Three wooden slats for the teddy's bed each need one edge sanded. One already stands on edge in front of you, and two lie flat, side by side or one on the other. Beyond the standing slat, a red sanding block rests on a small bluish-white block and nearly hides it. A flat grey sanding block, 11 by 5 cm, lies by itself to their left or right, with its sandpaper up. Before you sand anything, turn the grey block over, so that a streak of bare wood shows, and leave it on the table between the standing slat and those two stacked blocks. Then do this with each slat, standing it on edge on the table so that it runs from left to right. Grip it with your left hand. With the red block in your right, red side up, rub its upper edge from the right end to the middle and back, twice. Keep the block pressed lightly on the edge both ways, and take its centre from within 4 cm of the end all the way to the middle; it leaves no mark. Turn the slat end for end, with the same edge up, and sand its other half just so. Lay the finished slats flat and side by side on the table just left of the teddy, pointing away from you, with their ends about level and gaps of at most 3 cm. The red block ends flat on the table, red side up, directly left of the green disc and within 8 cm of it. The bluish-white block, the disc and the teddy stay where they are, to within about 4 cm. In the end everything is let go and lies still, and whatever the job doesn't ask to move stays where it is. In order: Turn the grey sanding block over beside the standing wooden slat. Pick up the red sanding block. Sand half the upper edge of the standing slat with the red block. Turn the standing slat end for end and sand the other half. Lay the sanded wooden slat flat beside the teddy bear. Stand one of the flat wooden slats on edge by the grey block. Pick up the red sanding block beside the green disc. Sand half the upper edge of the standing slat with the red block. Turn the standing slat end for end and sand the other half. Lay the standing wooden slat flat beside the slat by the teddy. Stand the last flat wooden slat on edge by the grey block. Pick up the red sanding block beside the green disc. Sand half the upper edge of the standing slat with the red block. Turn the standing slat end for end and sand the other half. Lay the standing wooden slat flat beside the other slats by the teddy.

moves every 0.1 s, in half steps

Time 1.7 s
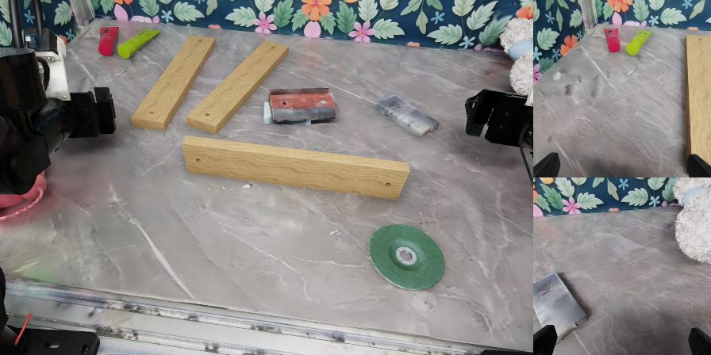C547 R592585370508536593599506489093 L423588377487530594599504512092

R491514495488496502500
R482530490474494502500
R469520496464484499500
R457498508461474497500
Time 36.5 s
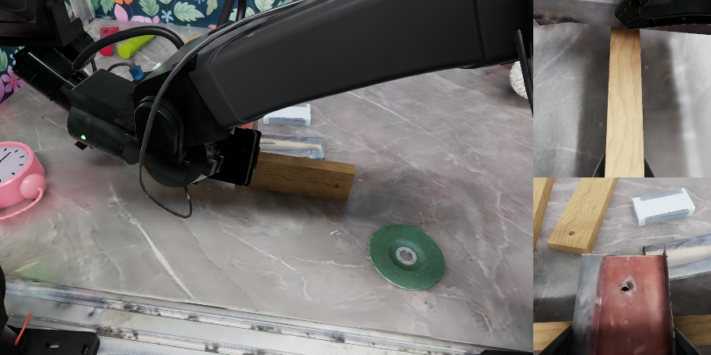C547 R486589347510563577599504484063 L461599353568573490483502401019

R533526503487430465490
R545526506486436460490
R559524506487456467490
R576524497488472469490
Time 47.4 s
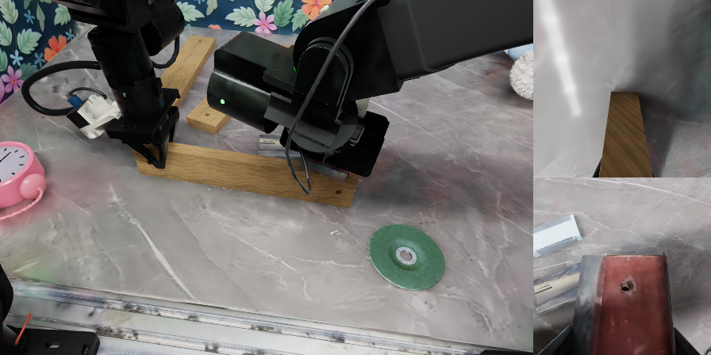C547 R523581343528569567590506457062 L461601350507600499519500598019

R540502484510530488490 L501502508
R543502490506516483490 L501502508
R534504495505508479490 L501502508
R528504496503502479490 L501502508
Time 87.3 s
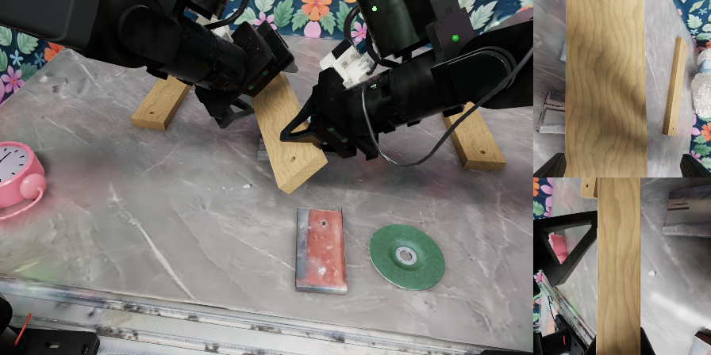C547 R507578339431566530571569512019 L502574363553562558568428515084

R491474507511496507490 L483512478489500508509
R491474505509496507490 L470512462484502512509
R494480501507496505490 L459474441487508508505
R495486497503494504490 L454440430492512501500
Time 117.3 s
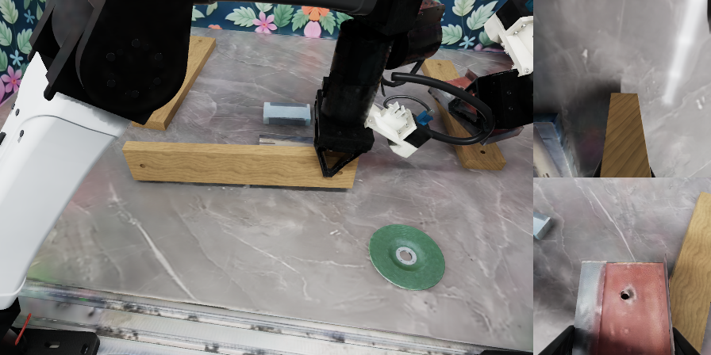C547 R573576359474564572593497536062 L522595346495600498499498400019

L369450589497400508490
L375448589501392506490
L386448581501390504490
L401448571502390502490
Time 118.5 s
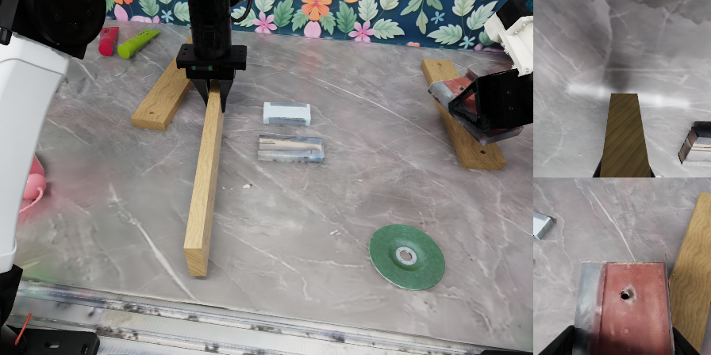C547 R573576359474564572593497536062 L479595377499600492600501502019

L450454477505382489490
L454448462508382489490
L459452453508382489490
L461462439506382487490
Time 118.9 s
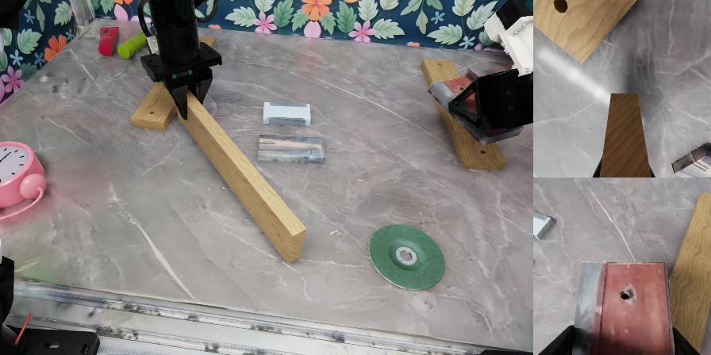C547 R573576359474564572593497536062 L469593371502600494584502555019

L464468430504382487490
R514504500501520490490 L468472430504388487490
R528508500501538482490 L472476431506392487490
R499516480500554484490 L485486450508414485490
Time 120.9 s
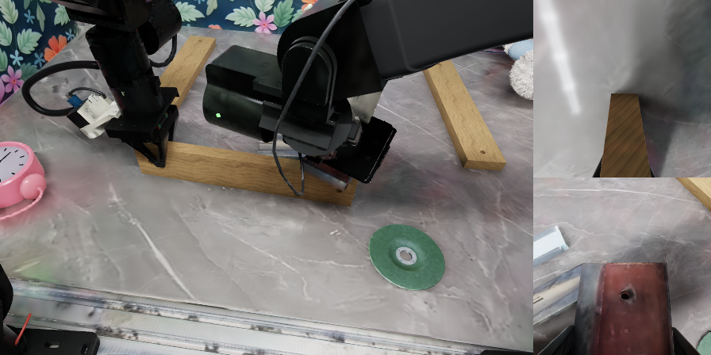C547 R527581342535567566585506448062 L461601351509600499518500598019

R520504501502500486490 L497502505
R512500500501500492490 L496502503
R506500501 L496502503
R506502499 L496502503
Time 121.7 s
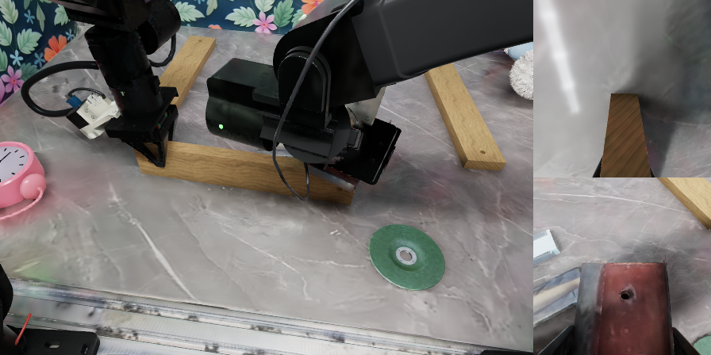C547 R529581342539564566586502448062 L461601351510600499517500598019

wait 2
R498514500
R500528500
R498534502
R494534503
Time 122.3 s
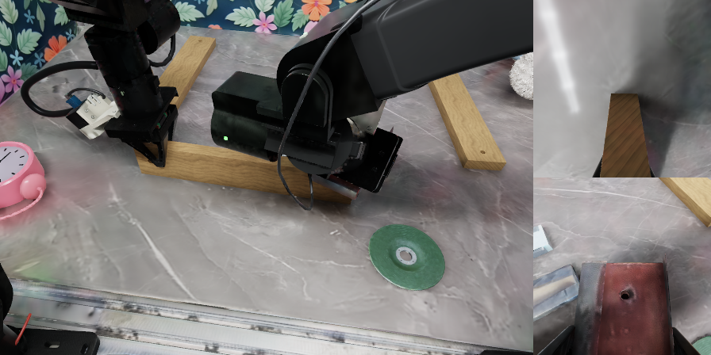C547 R530584341539564566586500448062 L461601351510600499517500598019

R491528505
R491526505
R491522505
R492522503
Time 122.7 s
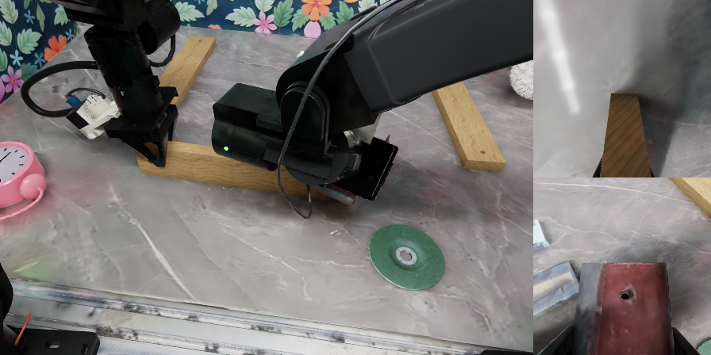C547 R530587341539564566586501448062 L461601351510600499517500598019

R492524499496498503490
R493528493492500503490
R479524497494500513490
R466520501497500523490
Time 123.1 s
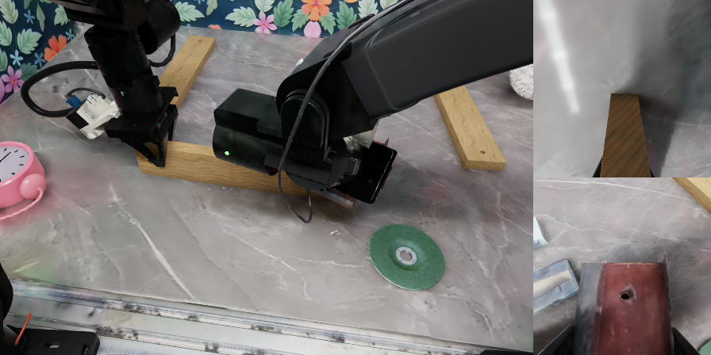C547 R529588341539564566586502448062 L461601351510600499517500598019

R444518504498500527490
R428516506498500531490
R410516509498500529490
R398518508497500525490
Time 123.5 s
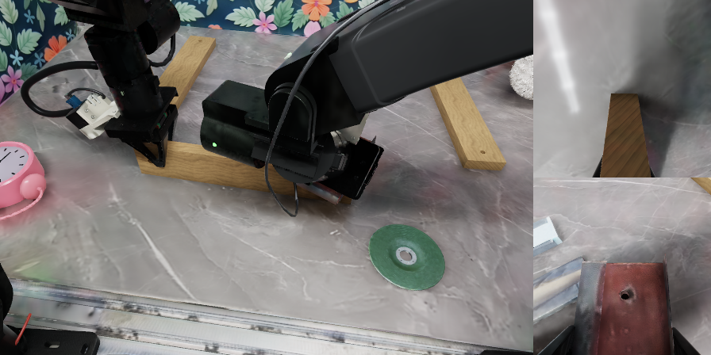C547 R524588343536565567585506448062 L461601351510600499517500599019

R394520505495500521490
R397520503494500517490
R401522502492502515490
R403522500492502513490
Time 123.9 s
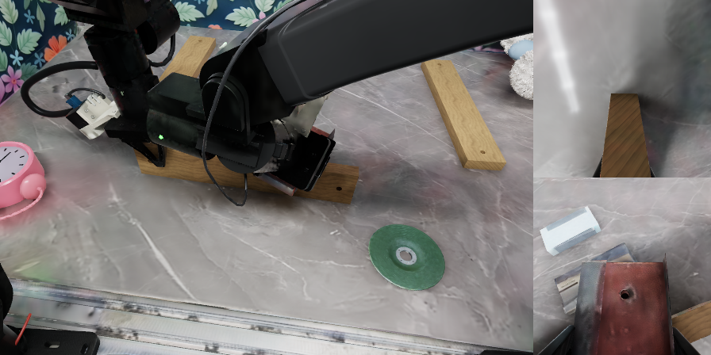C547 R509588346532566568586511449062 L460601351510600499517500599019

R407524499492502511490
R411524497491502509490
R412524494491494507490
R414524494493486505490
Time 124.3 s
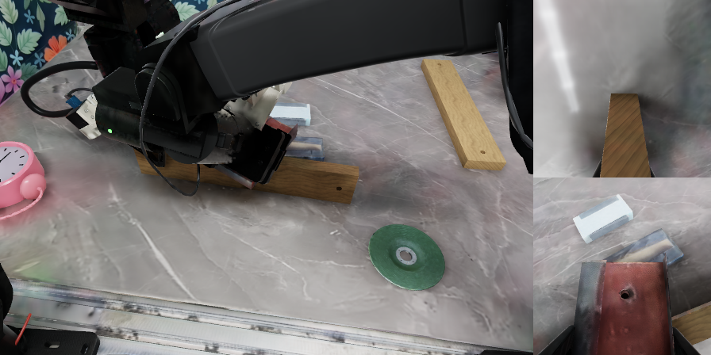C547 R497588348530566569586512450062 L460601351510600499517500599019

R420524491492472503490
R418524493492460501490
R424522495494446503490
R431522496494436503490
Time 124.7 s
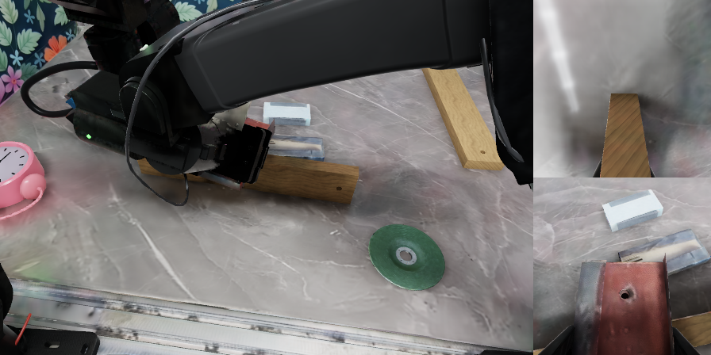C547 R491588348524564573593506464062 L460601351510600499517500599019

R439518497493452511490
R441518500492468515490
R443518500491482520490
R453518497491490520490
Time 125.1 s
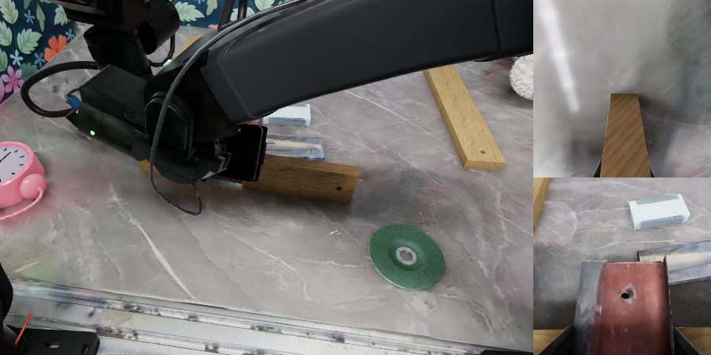C547 R488589348513563576598502482062 L460601351510599499517500599019

R459518496491492520490
R463518495491494520490
R465518495491496520490
R469518494491496520490
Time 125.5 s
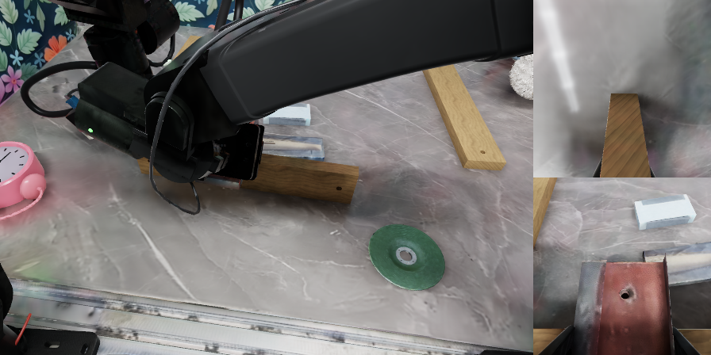C547 R487588348511563577599503483062 L460601351510599499517500599019

R471518494490496518490
R471518492490498518490
R471518492490498518490
R473518492490498518490
R473518494490498518490
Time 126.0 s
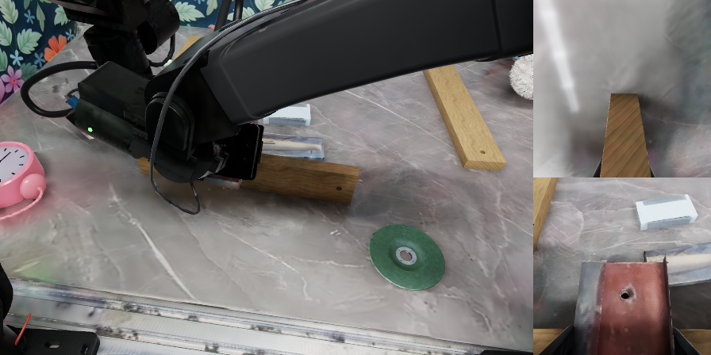C547 R487588348511563577599503483062 L460601351510599499517500599019

R493522495490476497490
R514526496489454477490
R531526493485444468490
R550528495484442458490
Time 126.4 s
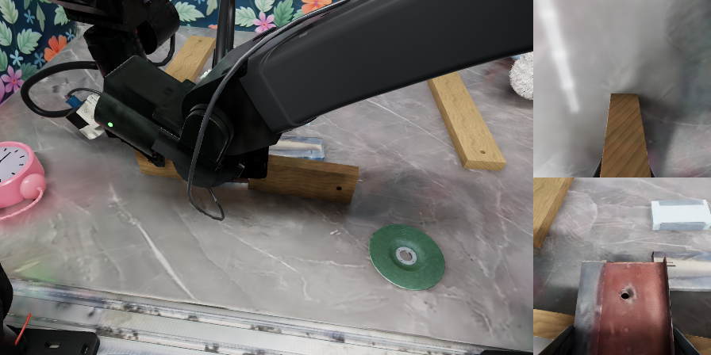C547 R487589347501564577600501498062 L460601351510599499517500599019

R570526494486460462490
R585526490487474467490
R601526484490484469490
R610526478490490473490
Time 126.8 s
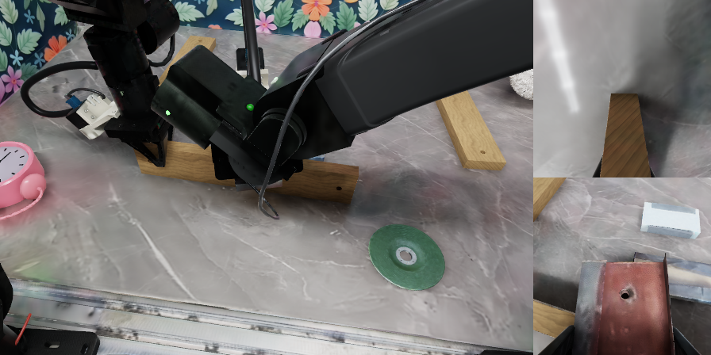C547 R498588346494565576599494513062 L460601351510599499517500599019

R616528475490492475490
R618528475491494477490
R618528475491496477490
R616528475491496477490
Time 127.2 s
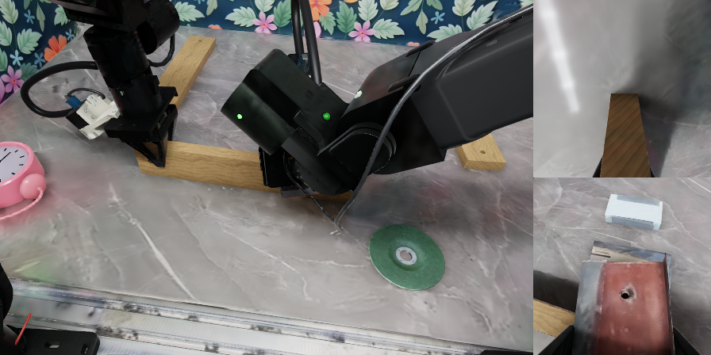C547 R511588344494565576599493514063 L460601351510599499517500599019

R613528474489496477490
R613528474489496477490
R607526475491508477490
R601526473491520477490
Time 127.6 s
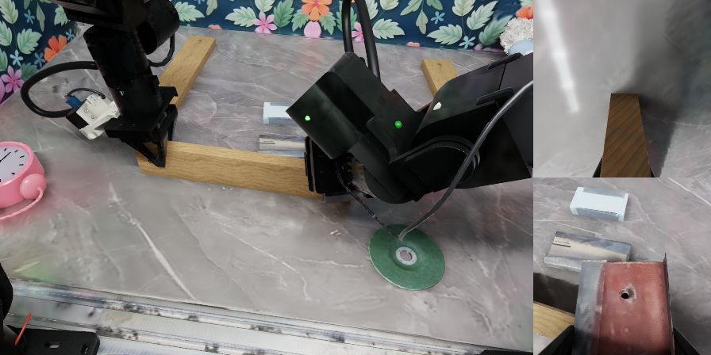C547 R525588342495565576599494512063 L460601351510599499517500599019

R583522476493538479490
R580520479495554480490
R542518486497572496490
R505516491500582514490
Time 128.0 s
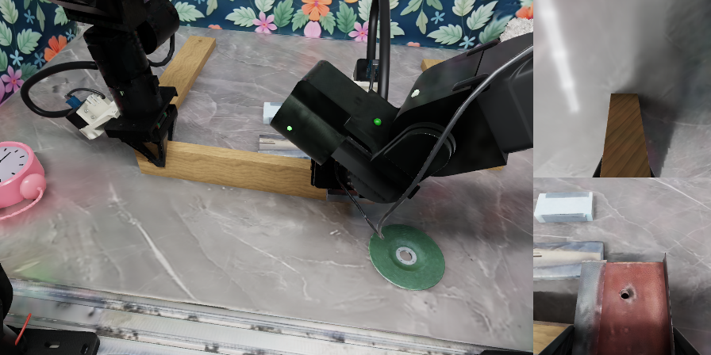C547 R528589342512565575599497487063 L460601351510599499517500599019

R489514493499584522490
R486514490500580526490
R476512489498558527490
R456510488498536529490
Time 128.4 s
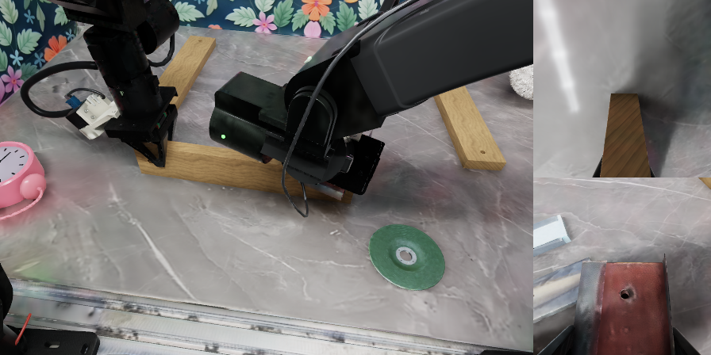C547 R525588345531565570590505456063 L460601351510599499517500599019

R437512487497518523490
R422514491494510517490
R414516494493504511490
R413516496493504509490
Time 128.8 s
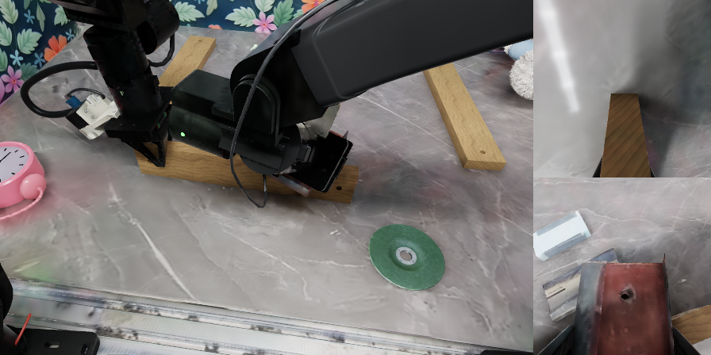C547 R514588346531566568586511450063 L460601351510599499517500599019

R415518496493502507490
R411518497495502505490
R411518497495502505490
R413518498494502503490
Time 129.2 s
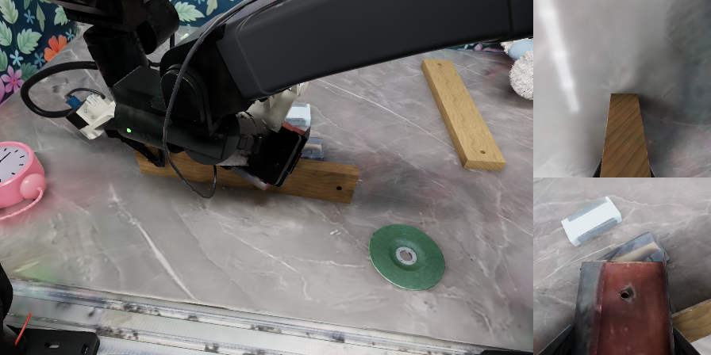C547 R501588348530567568585513449062 L460601351510599499517500599019

R417518498494494501490
R421518495496486499490
R424518495497472496490
R423516495497460494490
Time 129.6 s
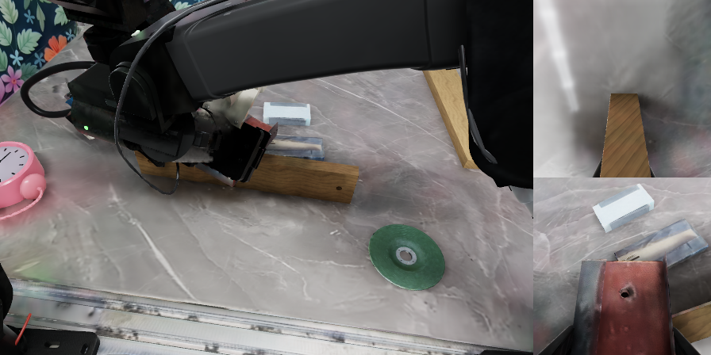C547 R490588349526567570589513455062 L460601351510599499517500599019

R431516496499446496490
R437514497499436496490
R481518497495430482490
R512526498491426467490
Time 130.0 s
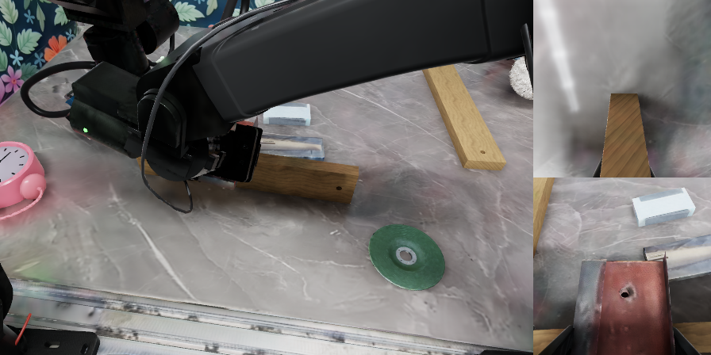C547 R486588347509564576598506483062 L460601351510599499517500599019

R532526497488428461490
R546526499488434455490
R561524499488454461490
R574522493489472467490
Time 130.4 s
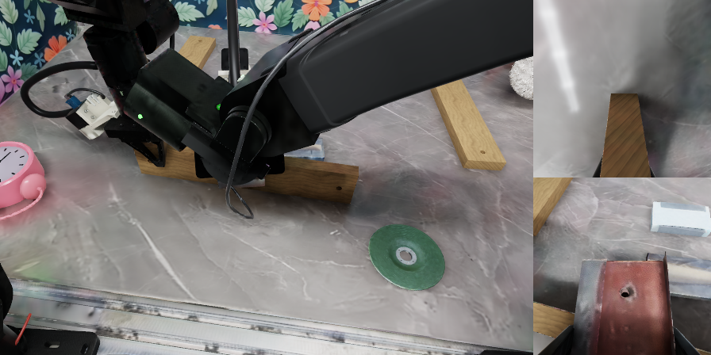C547 R492589347495565576599495510063 L460601351510599499517500599019

R591524485490484469490
R602524479490490473490
R610524478490492475490
R612526476491494477490
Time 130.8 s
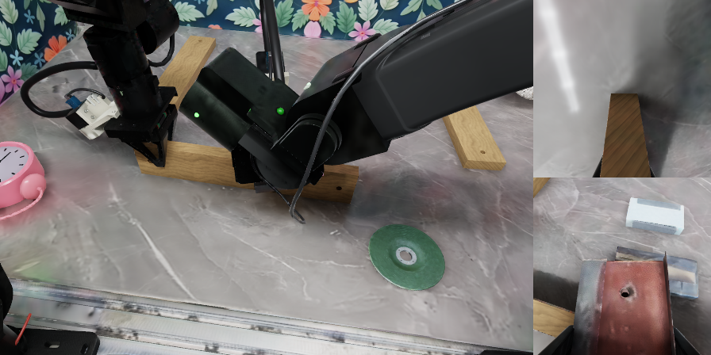C547 R502589346494565576599493514063 L460601351510599499517500599019

R610526476491496477490
R608526477491496479490
R606524477491496479490
R606526475489496479490
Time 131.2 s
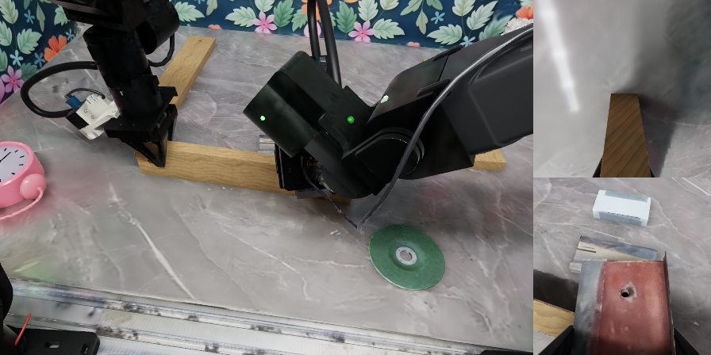C547 R517589343494565576599493514062 L460601351510599499517500599019

R600526476489496479490
R594526477491496479490
R578526479491496479490
R564526479491496479490
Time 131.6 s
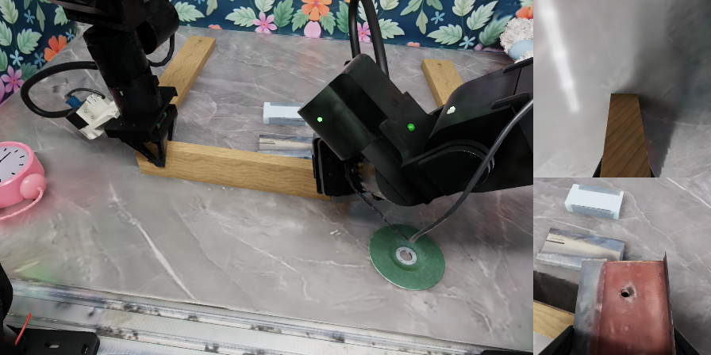C547 R527589342494565576599493514062 L460601351510599499517500599019

R546524483489496479490
R538526482489496479490
R532526485489496479490
R532524485489498479490
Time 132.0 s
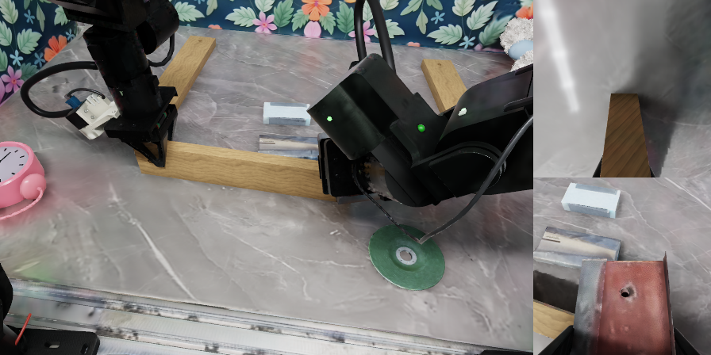C547 R528589342494565576599493514062 L460601351510599499517500599019

R532526483489498479490
R532524483489498479490
R532524483489498479490
R532524483489498479490
R530524484489498481490
R530524484489498481490
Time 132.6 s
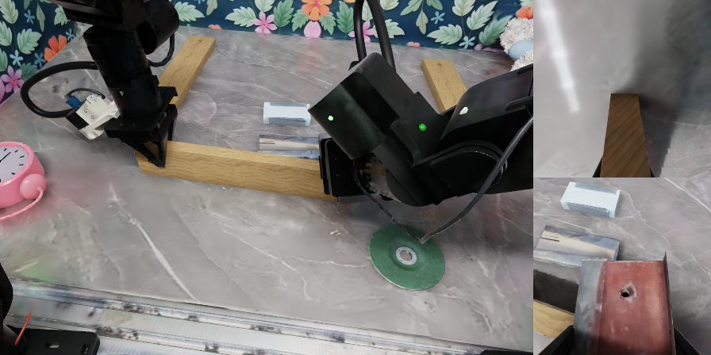C547 R529589342494565576599492515062 L460601351510599499517500599019

R530524484489498481490
R522524483488496488490
R513522480485494494490
R521508481485498496490
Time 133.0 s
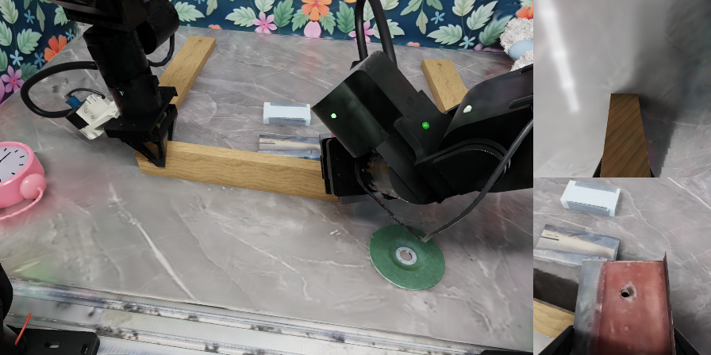C547 R529589341493566575599493515062 L460601351510599499517500599019

R528494484486500498490
R542474482493508491490
R550456485502516488490
R524462458507518489490 L500502498500502502538
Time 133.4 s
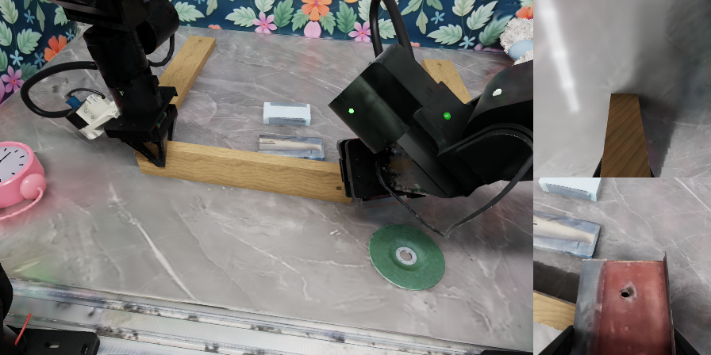C547 R536588338500571571598487513062 L461601351510599499517499599023

R497468436511520492490 L500502498500502502538
R444484407512524512490 L499500496498502502529
R414502393510532531490 L498498488494502503500
R409522412510536545490 L502492486494502503500
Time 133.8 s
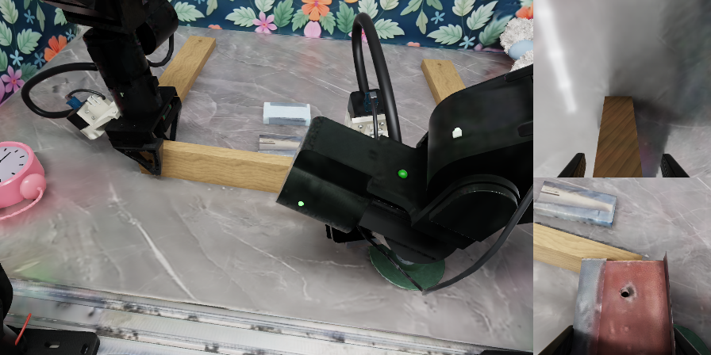C547 R527590322503570571599486509062 L460601352511599500517498599056

R416534433508538553490 L506488485494502503500
R456528476512534541490 L518484487
R478522499512526529490 L529478494498502502500
R485510508513516518490 L548476495
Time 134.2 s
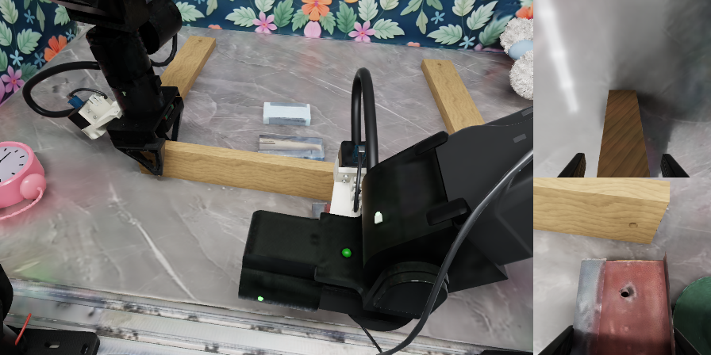C547 R523598315506571570600495497062 L461601351510599499517499599056

R491506509512510512490 L560480493
R487496510512506510490 L561488487
R483488510512504510490 L556496482
R479482511512502512490 L542496484496496503500
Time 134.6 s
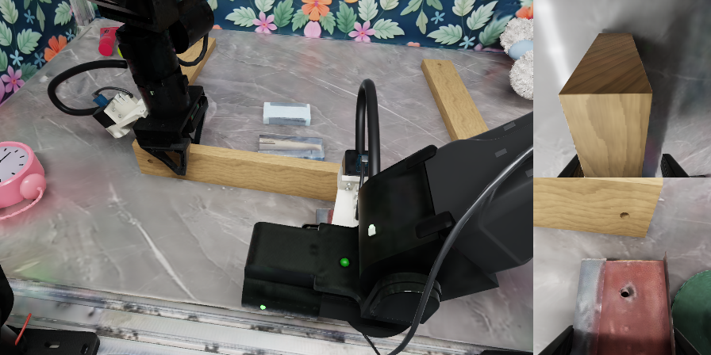C547 R525601315508571570600495494062 L470599350510599500519498598056

R479482511514502512490 L531494490
R481482511514502510490 L520492497
R481482511512502510490 L512490500
R483484508509502509490 L510490501
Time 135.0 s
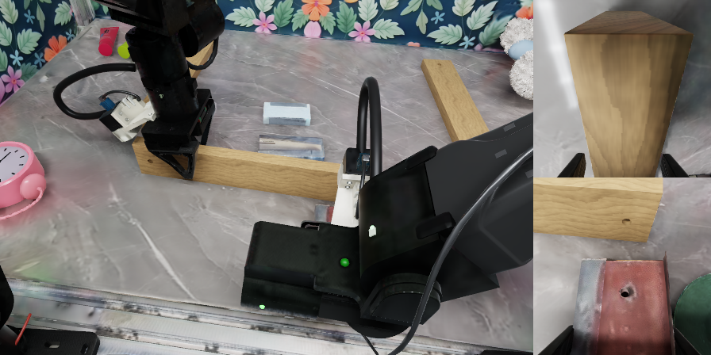C547 R524600316507570572600497493062 L473600349510600499517499598056

R485488506507502507490 L510490499
R486490502505500505490 L510490499
R488492500 L510492499
R494496499 L508494497
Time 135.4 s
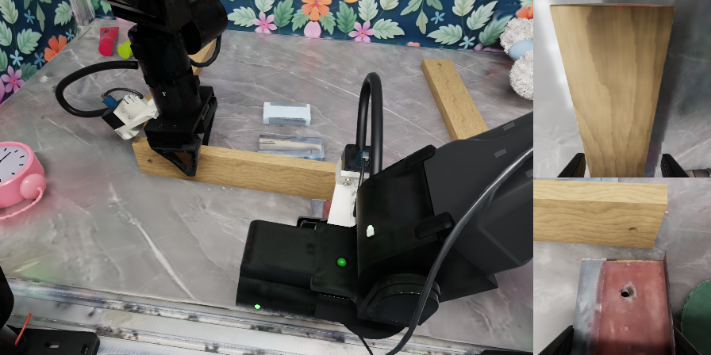C547 R522599317505568574600500493062 L474599349510599500517498598056

L501496496
L499500494
L497500496
hold
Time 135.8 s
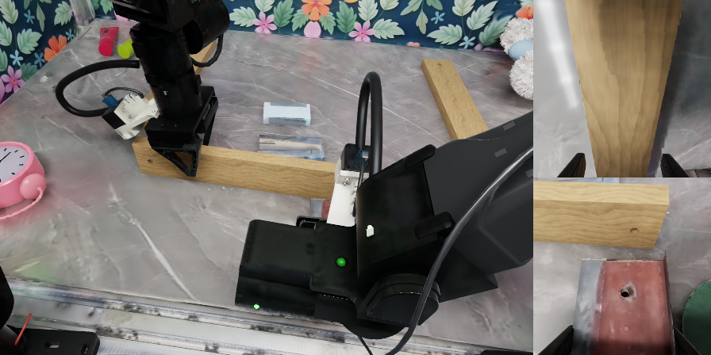C547 R522599317505567574600500493062 L474599349509600499517499599056

hold
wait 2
R498510500
R494520501501500504490
R496528501
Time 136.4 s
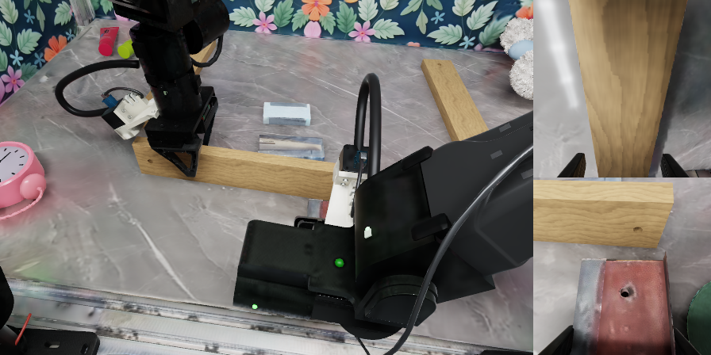C547 R521600317504567574600502493062 L474599349509600499517500599056

R502532500500500500490
R510532499
R512528498499500494490
R512520498499500496515 L500500500500500498460
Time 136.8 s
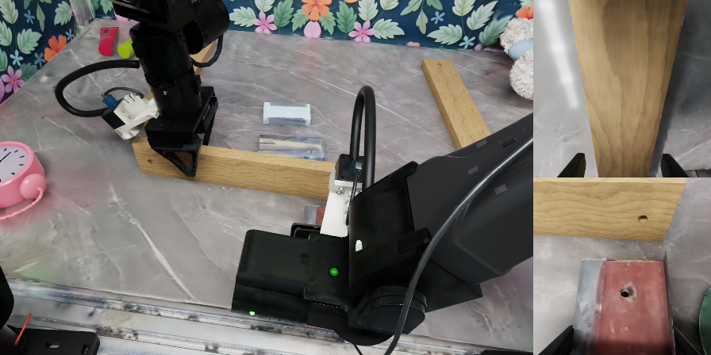C547 R521603317504567574600502493063 L474599349509600499517500599047

R512516498499500496515 L500500500500500498460
R512512498499500496514 L500500500500500498463
R514512498 L502500502500500498482
R514512498 L502500502500500498482
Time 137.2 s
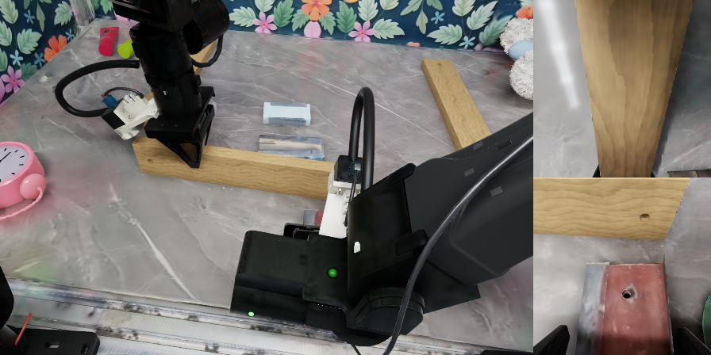C547 R520603317503567574600503493076 L474599349509600499517500599019

R514512498 L502500502500500498482
R523502495498500488500 L497494494498500500490
R529490494498500484500 L494488489494500503490
R525460490498500486500 L496468488
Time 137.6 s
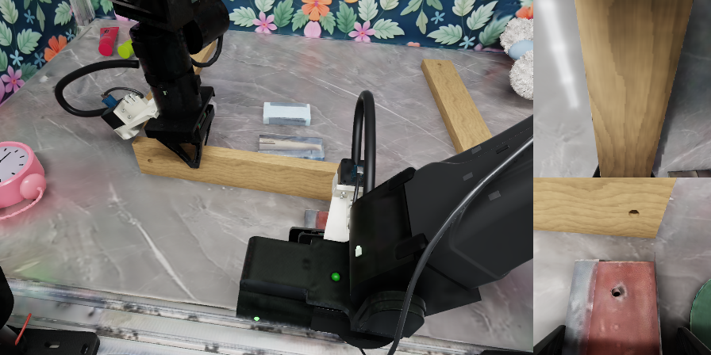C547 R523604316507568573600498493076 L474598348509600498517500599019

R516432488497500490500 L497450490
R494404487495500507500 L509434507503504495490
R480390487491500520500 L523422521510508486490
R490390497480492529518 L542426540521522477490
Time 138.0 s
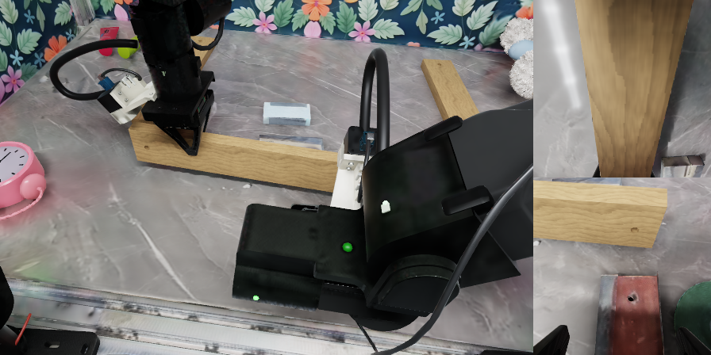C547 R521590316502568573600503494080 L474592350508600499519500598019

R501392506469482535518 L558430554528536468490
R519382536465472541510 L576442566535554459490
R524374557466460545500 L590452578540568452490
R516394566474454544500 L597458585543576449490
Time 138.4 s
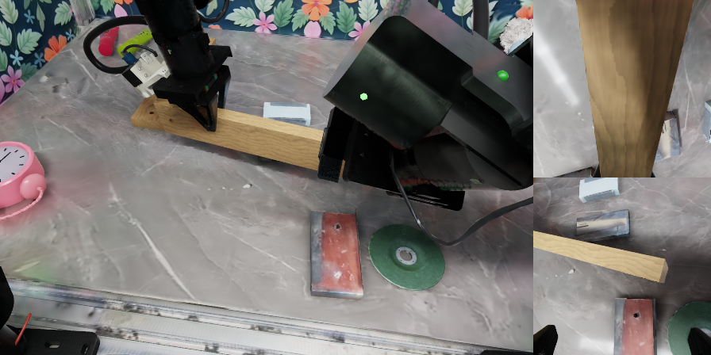C547 R529571325484575564597525494092 L482587358521597507541485590019

R493410564482450545500 L600462589545582449490
R465444553486448542500 L604456580547584449490
R450464548488448542500 L611444569549586445490
R446472546490452544500 L615434556551586444490
